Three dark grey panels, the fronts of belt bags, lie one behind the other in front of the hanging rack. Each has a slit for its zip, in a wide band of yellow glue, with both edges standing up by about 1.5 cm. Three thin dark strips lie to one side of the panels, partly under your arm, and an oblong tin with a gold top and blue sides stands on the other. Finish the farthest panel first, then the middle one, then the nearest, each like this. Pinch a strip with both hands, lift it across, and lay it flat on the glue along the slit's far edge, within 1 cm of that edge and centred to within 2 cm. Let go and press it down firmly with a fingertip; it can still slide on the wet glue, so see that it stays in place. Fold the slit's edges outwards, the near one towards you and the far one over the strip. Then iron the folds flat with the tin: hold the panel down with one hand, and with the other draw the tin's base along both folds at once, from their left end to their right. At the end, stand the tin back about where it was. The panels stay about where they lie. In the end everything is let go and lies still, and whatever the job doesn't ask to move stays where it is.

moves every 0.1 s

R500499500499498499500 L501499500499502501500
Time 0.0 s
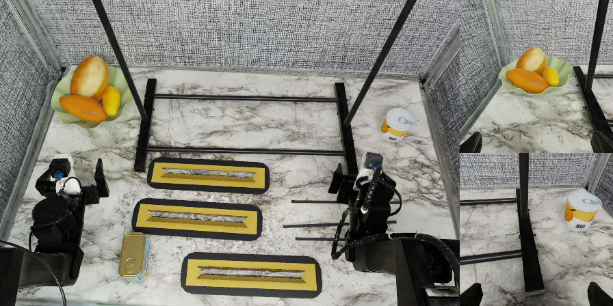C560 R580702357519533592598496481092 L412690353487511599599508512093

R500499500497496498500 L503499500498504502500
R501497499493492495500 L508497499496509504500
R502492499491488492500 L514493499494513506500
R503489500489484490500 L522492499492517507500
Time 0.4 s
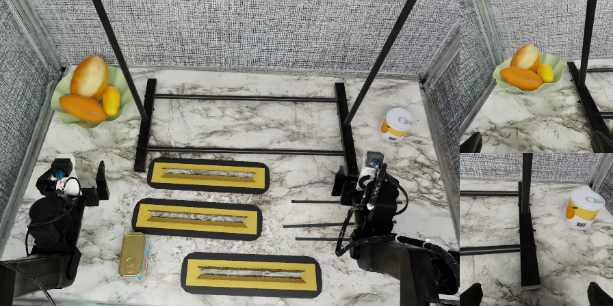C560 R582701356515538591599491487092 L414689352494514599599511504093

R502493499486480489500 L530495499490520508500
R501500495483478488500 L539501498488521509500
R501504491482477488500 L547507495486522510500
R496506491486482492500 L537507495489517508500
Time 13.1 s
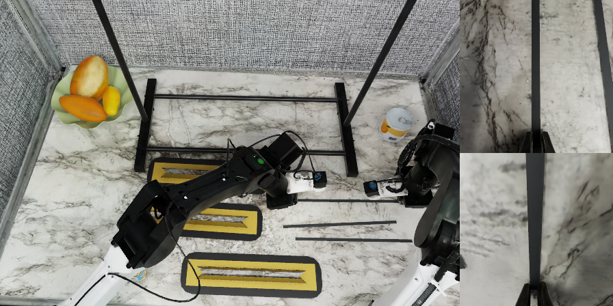C560 R612722345507600500499500600007 L543723343553585500500500400006

R491475502 L491474502500500500500
R479468506500501500500 L480467506
R470462511 L471461512
R470463513504502499500 L471458515503501497500
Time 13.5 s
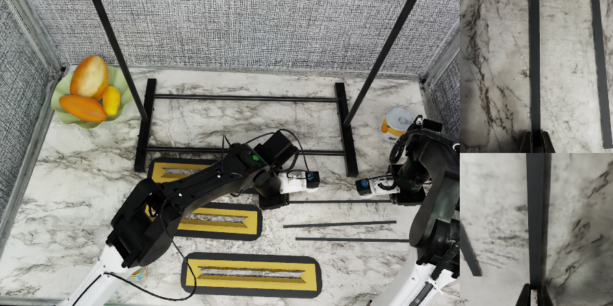C560 R606720344506600495498505600007 L537723342549587497501496400006

R469462515506503499500 L470456519505502495500
R469461516507504498500 L470454522507503493500
R468463516507503498500 L470454522507503492500
R466465519508504498500 L467456525508503492500
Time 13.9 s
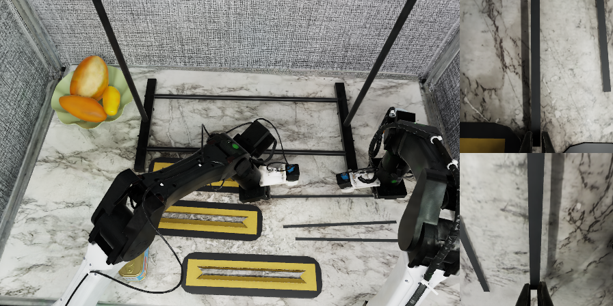C560 R592717346506600494498506600007 L523720345547588494500493400006

R465467520508504498500 L466458525508503492500
R466468518507504498500 L468459524508503492500
R465469519507504498500 L467459525508503492500
R464472519507504499500 L466461524508503492500
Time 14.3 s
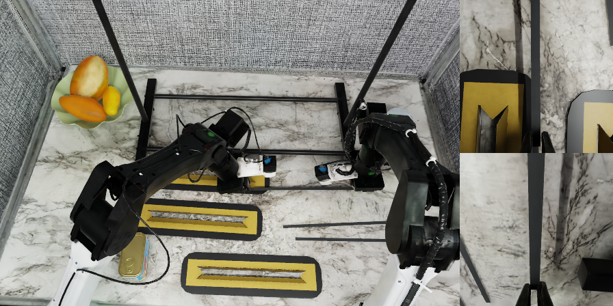C560 R580713350506600495499505600007 L511718349548588493499493400006

R466475517506504499500 L468462523508503492500
R465479517506504499500 L467464522508503493500
R463482516505505499500 L465465523508503493500
R464485515504504500500 L466466522508503493500
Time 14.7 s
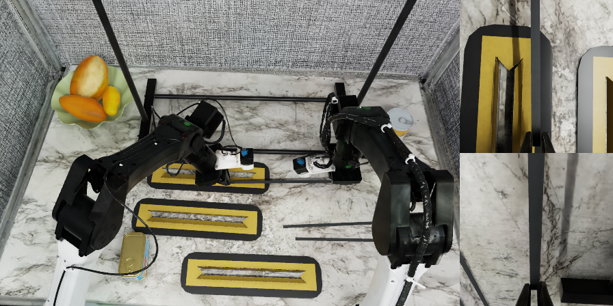C560 R568711353507600497500503600007 L499717353548587493498492400006

R463485516504504500500 L465466522508503493500
R463485517504505500500 L465465523508503493500
R465485516503505500500 L467465522509503493500
R463486515503505500500 L465466522509504493500
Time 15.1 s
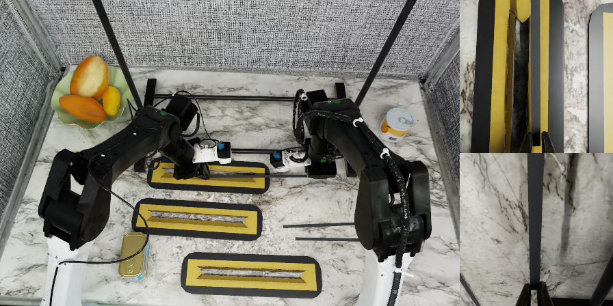C560 R553711357507600497501503600007 L485717357548587491498491400006

R462487514503505500500 L464466522509504493500
R464488513503505500500 L466467521509504493500
R464489514503505500500 L466468522509504493500
R464491515503505500500 L466470523509504493500
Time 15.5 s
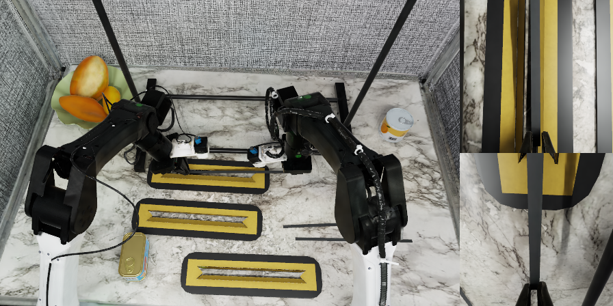C560 R540711360507600497502503600007 L471717360548587490497491400006

R466491514503505500500 L469471523510504492500
R471494513503505499500 L474475522509505492500
R477495510503505499500 L480479520509505492500
R483495509503505499500 L486482519508505493500
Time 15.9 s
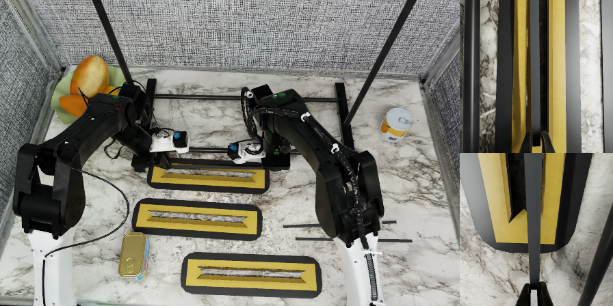C560 R529713362507600498503502600007 L460716363548587491496492400006

R487493508503504499500 L491483517508505493500
R490492508503504500500 L494483517508504493500
R491491509503503500500 L496481516508504493500
R495490508503503500500 L499480515508503494500
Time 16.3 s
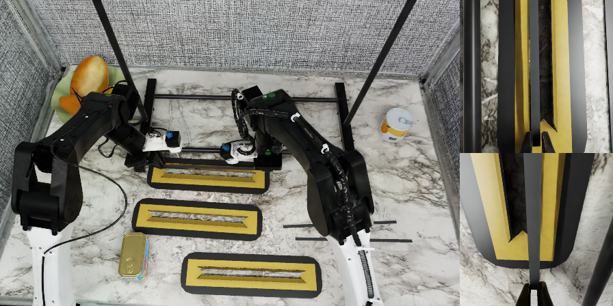C560 R525714362508600497504503600007 L456718364549587490495492400006

R495490508504503500500 L500481515508503494500
R495492508504503500500 L500482515508503494500
R494493509504502500500 L498484515508503494500
R493493510504502500500 L496485516508502494500
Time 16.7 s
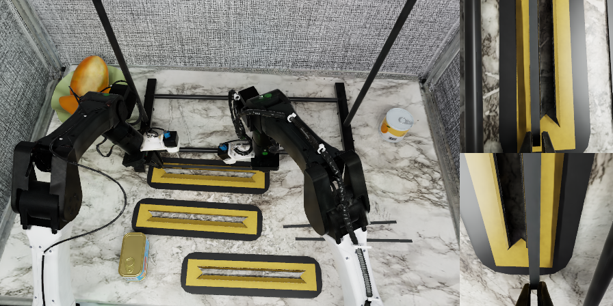C560 R523715363508600496505503600007 L454718365549587490494492401006

R495492509504502500500 L498483515508502494500
R497490509504502500500 L501482514508502494500
R500489508504502500500 L503481514508502494500
R500488508504502500500 L504481513507502494500
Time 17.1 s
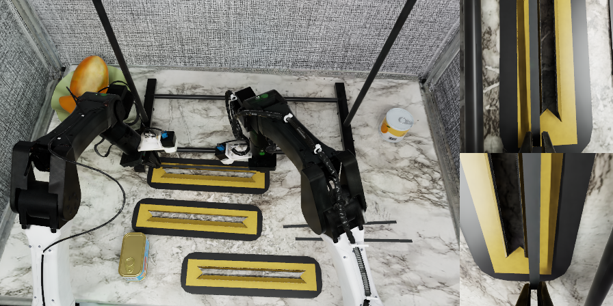C560 R522716363508600496505504600007 L453719365549587490494492401006

R501488508504502500500 L504481513507502494500
R501488508504502501500 L504481513507502494500
R500490507504502501500 L504482512507501494500
R500493504 L505486508505501495500
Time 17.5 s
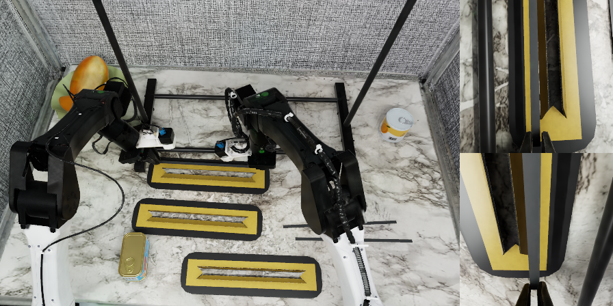C560 R522715364508600498506502600007 L453717367551586492493495400006

R499494502 L505489506504501497500
R500494502 L505490506504501498500
R499495502 L504492504503500498500
R499495502 L503494502
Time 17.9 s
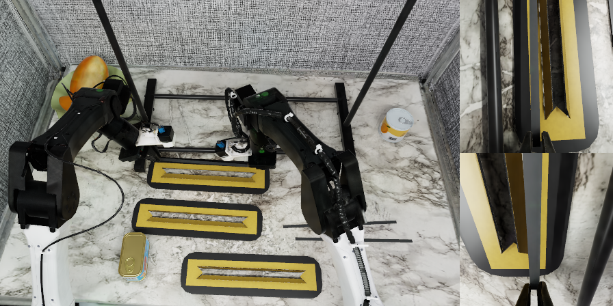C560 R522715364509600498507501600007 L453715369553585494491498400006

R498495502 L503496501
R497495501 L502496501
R498495501 L502496501
R498495501 L501496500
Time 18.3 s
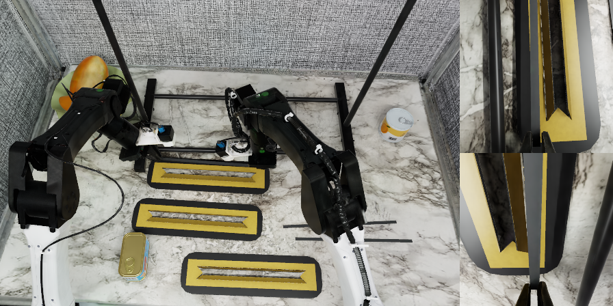C560 R523714365510600499507500600007 L454715369553584494491499400006

R497496501 L500497500
R497497501 L500498499
R497499500
R498501500 L500502499
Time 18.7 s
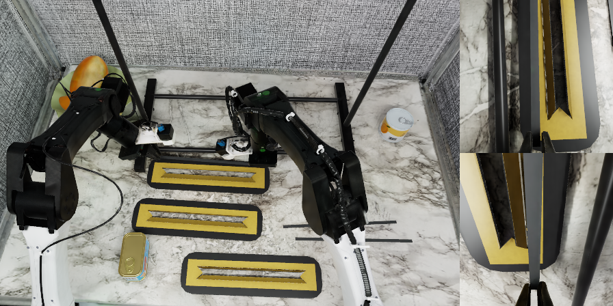C560 R523713365509600500507499600007 L454714369554584496492500400006

R497501500 L499503499
R498501500 L499503499
R498501500 L499503498
R498501499 L499503498
R498501499 L499502498
R498501499 L499502499
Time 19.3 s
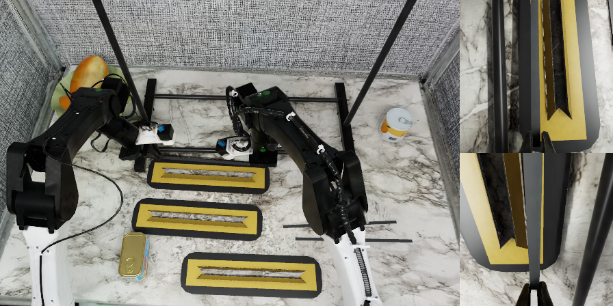C560 R523713365509600500507500600007 L454714369554584496492500400006

hold
hold
R499502500500499500500 L498503498
R499503500 L497504497
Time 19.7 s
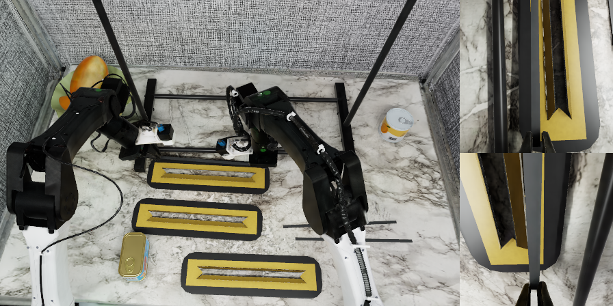C560 R523713365508600499507500600007 L454714369554584495492499400006

R497507499500498500500 L496508495500499501500
R496510500500497499500 L495509494500498501500
R496508502501497499500 L496506497
R497509504502498499500 L496505501
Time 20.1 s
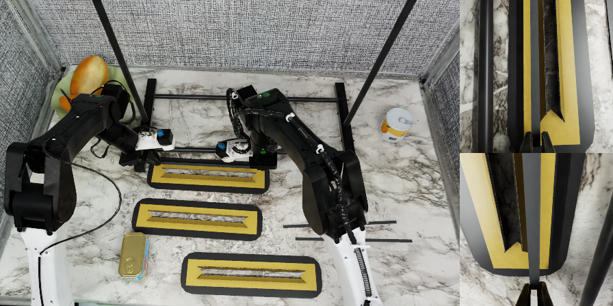C560 R522715364508600498506502600007 L454717367555584495494497400006

R497511503 L497507503
R498512502 L497507502
R498512502 L498508502
R498513502 L498509503
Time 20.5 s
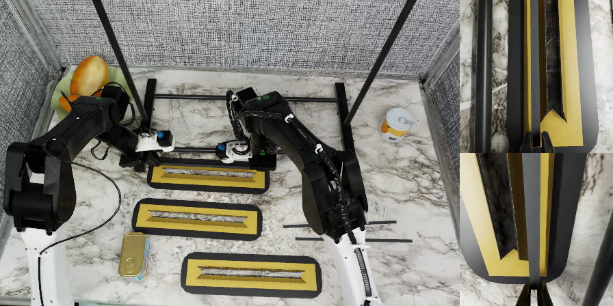C560 R522717364507600498505501600007 L453718367554584495494498400006

R499512501 L498509503
R499511501 L498509503
R499510500 L499509502
R500509500 L499508502
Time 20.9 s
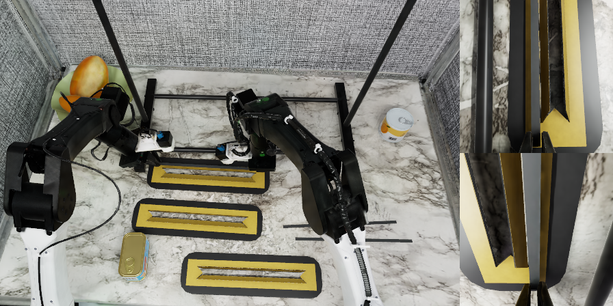C560 R522719365506600499505500600007 L453719367554584496495499400006

R500508499 L498508501
R500507499 L498508501
R500507499 L498508501
R500506499 L498507501
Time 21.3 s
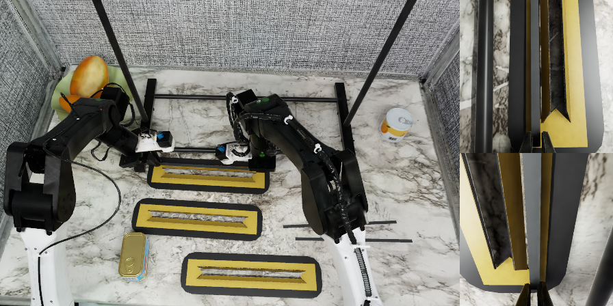C560 R522719365506600499505500600007 L453719367554584496495499400006

R500506499 L498507501
R500506499 L499507501
R500506499 L499507500
R500506498 L498507500
R501505498 L498506500
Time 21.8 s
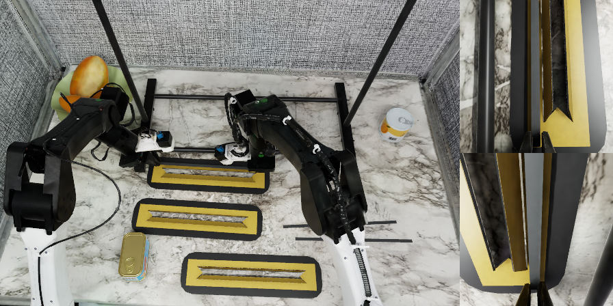C560 R522719365508600501505499600007 L453720368554584497495500400006

R501505498 L498505499
R501504499 L499503499
R501502499
hold
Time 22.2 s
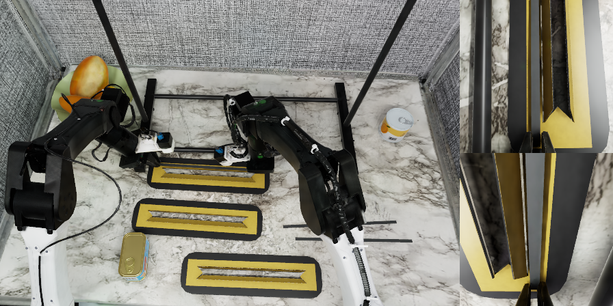C560 R521720365508600500504499600007 L452721368554584496495499400006

hold
hold
R501500500500500500509 L500500500500500500509
hold
hold
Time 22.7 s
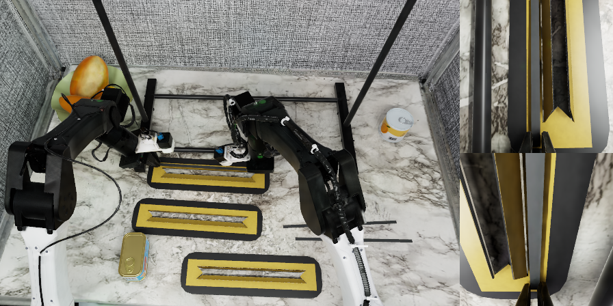C560 R521720365508600500504499600007 L452721368553584496495499400006

hold
hold
R502500500500500500514 L500500500500500500514
R501500500499500500505 L500500500500500500505
hold
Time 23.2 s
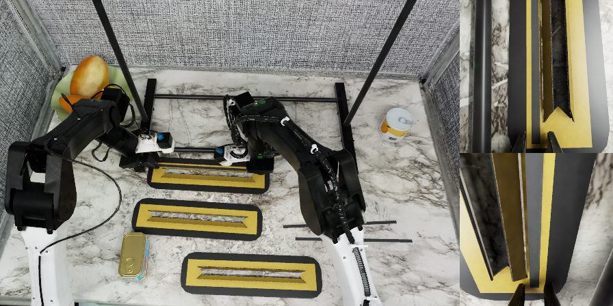C560 R521721365508600501504499600014 L452721368553584496495499400014

hold
hold
hold
R501498499
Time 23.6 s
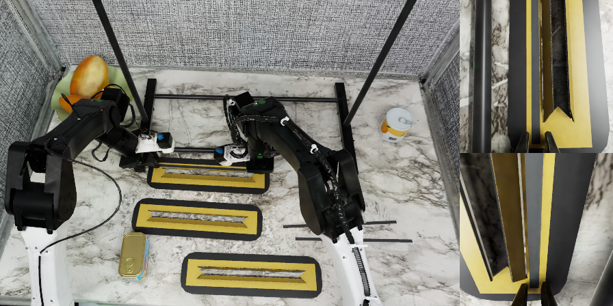C560 R521721365508600500504499600012 L452721368553584496495499400012

R501499499
hold
hold
hold
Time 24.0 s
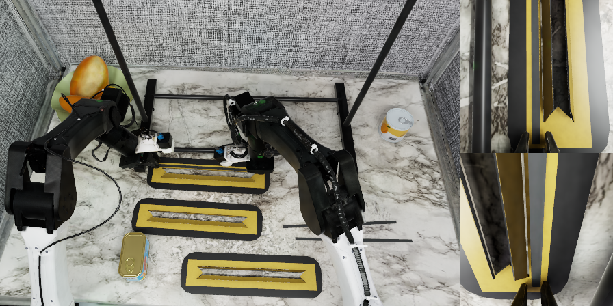C560 R521720364508600500504500600012 L452721368553584496495499400012

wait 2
R500495500 L500496500
R500490500 L500491500
R500482500500503502500 L501484500
R500477499499506504500 L502476500
R501479497497512508500 L504473502501500502500
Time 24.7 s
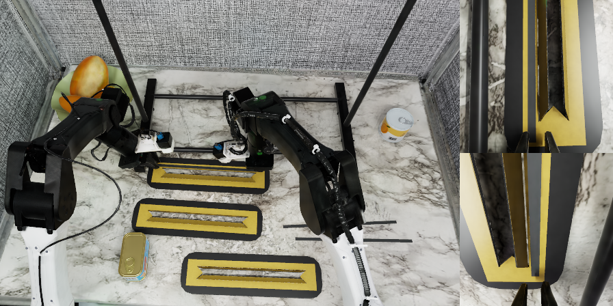C560 R520717365507600499505500600012 L452720367553584495495497400012

R502481496496517511500 L507473503502500503500
R503484494495521513495 L511475502503500504495
R502482494495523515495 L514476501503499504495
R500481492496523516495 L516476501503498504495
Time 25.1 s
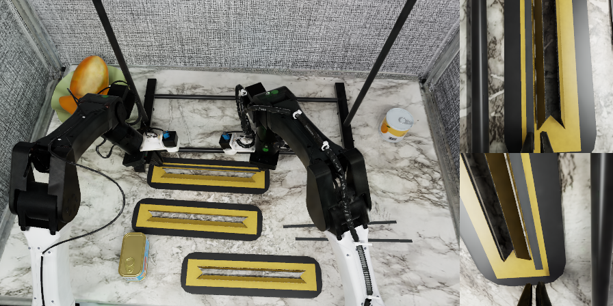C560 R522716363495599491525510596003 L456718366550586493493496400002

R498478491497523517500 L518473504504498504500
R497477494499523517500 L521472506505498504500
R495478497500524518500 L523472506505498504500
R495480499501524518500 L524475505505498504500
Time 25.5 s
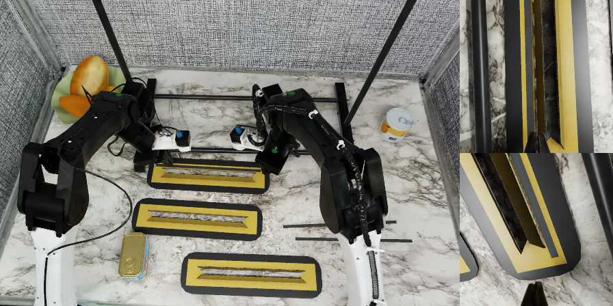C560 R524714359480597486544521587000 L463716366547588493492496400000

R496482499500524518500 L524477504504497504500
R496483500501524518500 L524480504504497504500
R495483501501524518500 L524482504503497504500
R495484501502524518500 L524486504503497504500
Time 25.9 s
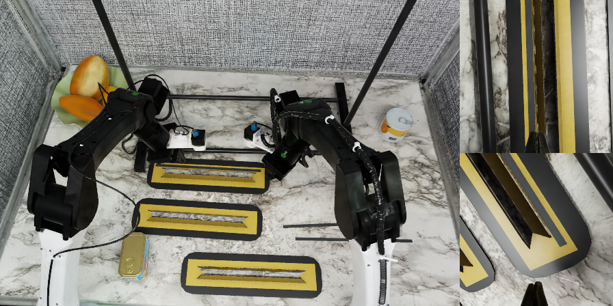C560 R525714356466593487558532575000 L470714366544590494492497400000

R495483503502524519500 L524490504502497504500
R495485504502524519500 L522497503501497505500
R495485506503524519500 L521501502501496505500
R495486507503523518500 L518502502501496505500
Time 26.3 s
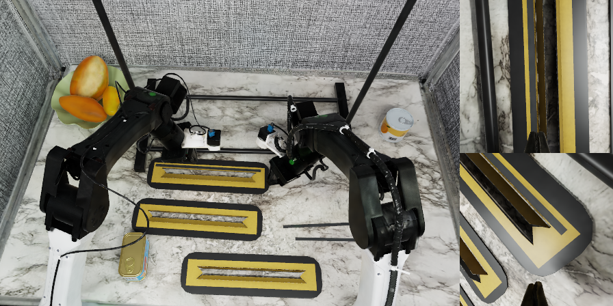C560 R526715352450586492570546554000 L479713365540592495493498400000

R494486508503523518500 L517501503501496505500
R494487510503523518500 L515501506502497505500
R495488511503523518500 L512502506502497505500
R495488512504522517500 L508504504501497504500
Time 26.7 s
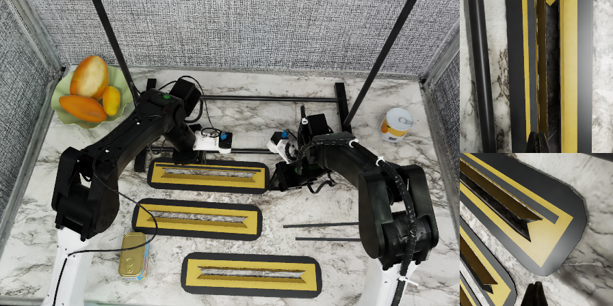C560 R526717350440580499574556537000 L483714366537593496493498400000

R495488514505520516500 L505505504501497504500
R494486516507514512500 L503506505502498503500
R495484517508509509500 L502506506502498502500
R496483516509505507500 L503503506503498501500
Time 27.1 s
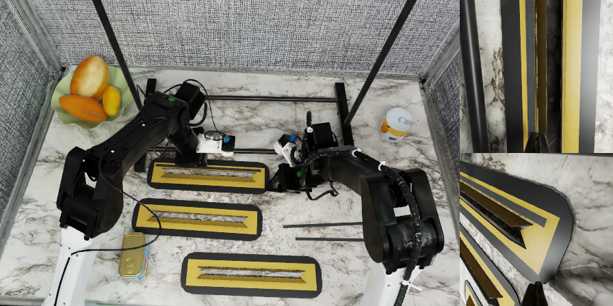C560 R525719351433574508573564523000 L484717365533594495494497400000

R497486512508503505500 L503505506503498500500
R499488508507502504500 L502507505
R499489507507501503500 L502507504
R499490506507501503500 L502505504
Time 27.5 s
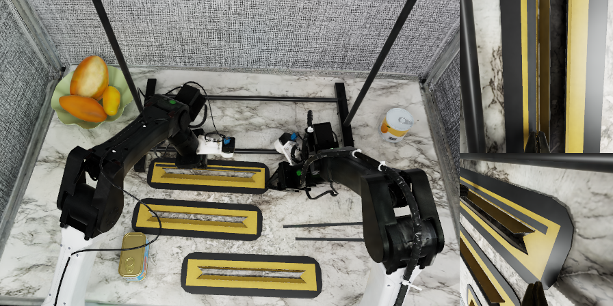C560 R525718352431572510572566522000 L484719365534594496495497400000

R499491505507501503500 L503504505
R499490505506501502500 L502504504
R500489506506500502500 L502502504
R499488506506500502500 L501502503
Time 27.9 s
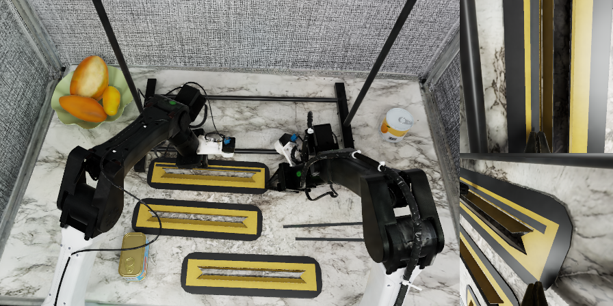C560 R525719352431572510572566522000 L484720366534594496495498400000

R499488506506500502500 L501502502
R500489506506500502500 L501502502
R500490505505500502500 L502501503
R500495503503500501500 L502500503
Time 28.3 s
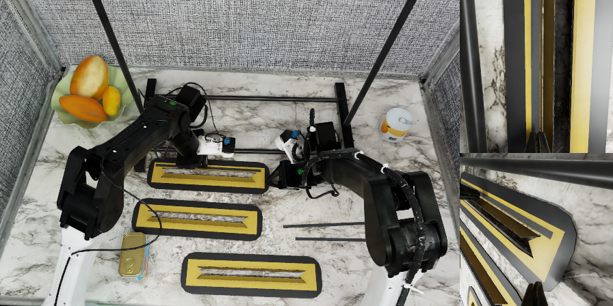C560 R524716353430570513571566525000 L484720366534594497496498400000

L501500502
hold
R500501498
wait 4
R499502499 L500500500
R498505499 L500501501
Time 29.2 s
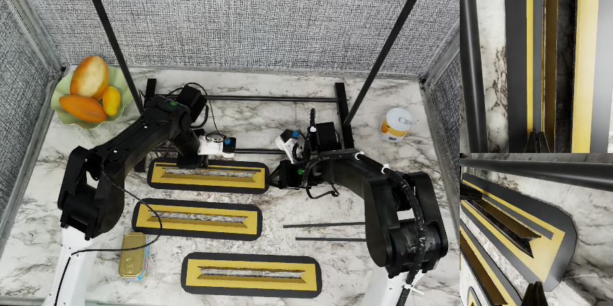C560 R524716353430570514571566525000 L484721366533594497496499400000

R497510499 L500502500
R496514500 L500504500
R497516501 L500505499
R497518500 L499507498
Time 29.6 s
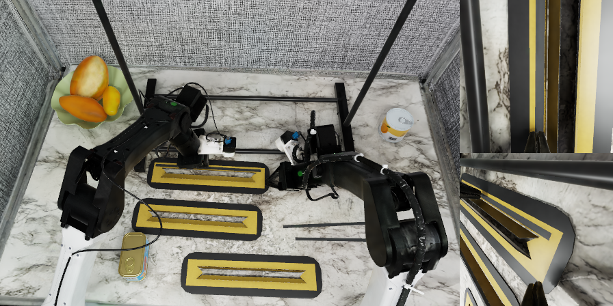C560 R524717353429569516570566526000 L484721367534594498496499400000

R498521498497501499500 L496513495497500502500
R499525496495501498500 L494517493496500504500
R500526494494501496500 L491522491495500506500
R502526493494501496500 L489526489494500507500
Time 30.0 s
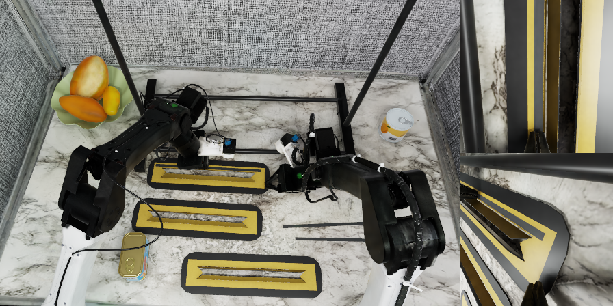C560 R524720353430569515571566525000 L484722366533594498496499400000

R503524493494501495500 L487531488493500508500
R503524493494501495500 L485534486492500509500
R504524494494502494500 L484537484491500510500
R504524493494502494500 L484538484491500510500
R504525493493502494500 L483540483490500511500
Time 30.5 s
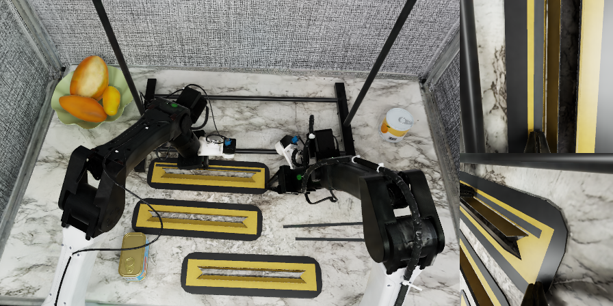C560 R524721352430570515571566525000 L484722366533594497496499400000

R505527492493502493500 L482542482489500511500
R505528491492502493500 L481545480489500512500
R506529490492502493500 L479548479489500513500
R506529490492502493500 L479549479488500513500
R505529490492501493500 L479548479488500513500
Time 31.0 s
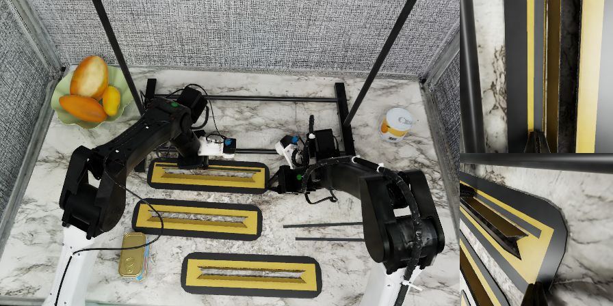C560 R524721352430570515571566524000 L484722366533594497496498400000

R505529490492502493500 L479548479489500513500
R505529490492502493500 L479548479489500513500
R505529490492501493500 L479548479489500513500
R506529490492501493500 L479548479489500513500
